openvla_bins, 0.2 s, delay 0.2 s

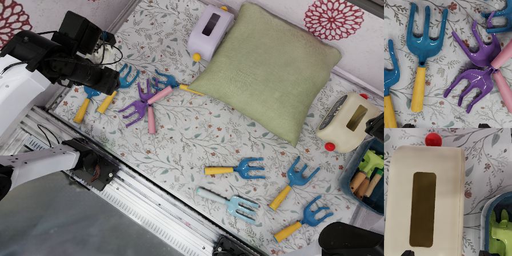R 540 1 597, 27 -21 94, 81 58 -11, 51. L -248 -137 615, 8 -2 100, 92 37 -7, 50. Camera 756, 0 -20 -98

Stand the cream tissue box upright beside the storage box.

done
